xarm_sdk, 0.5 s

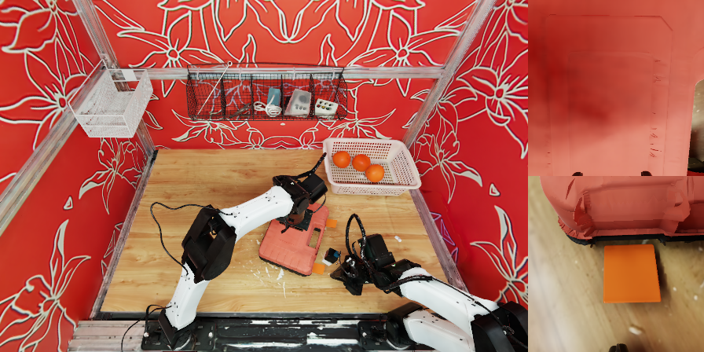R 163 -160 26, 21 56 -80, 92 -40 -4, 0. L 311 -34 106, 25 -8 -96, -36 -93 -2, 29. Camera -131 63 876, 64 0 -77, 0 -100 0
right.set_servo_cartesian([163.2, -159.9, 25.8, -177.2, -36.9, 64.9])
right.set_gripper_position(0)
left.set_servo_cartesian([311.0, -34.3, 105.7, -179.0, -15.3, -21.7])
left.set_gripper_position(263)

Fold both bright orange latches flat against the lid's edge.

right.set_servo_cartesian([175.5, -154.7, 21.4, -179.4, -39.3, 67.2])
left.set_servo_cartesian([331.8, 1.5, 84.9, -179.5, -13.6, -23.0])
left.set_gripper_position(259)
